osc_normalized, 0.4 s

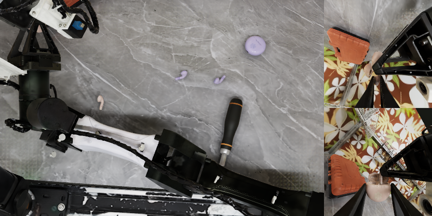R 330 273 179, 95 7 30, -16 -70 70, 49. L 343 285 218, 20 40 -89, -93 35 -5, 14. Camera -6 5 803, 29 2 -96, 6 -100 0

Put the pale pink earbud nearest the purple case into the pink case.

[0.001, -0.005, 0.004, 0.006, 0.003, -0.001, 0.88, -0.006, -0.009, -0.035, 0.027, 0.115, -0.106, 0.83]
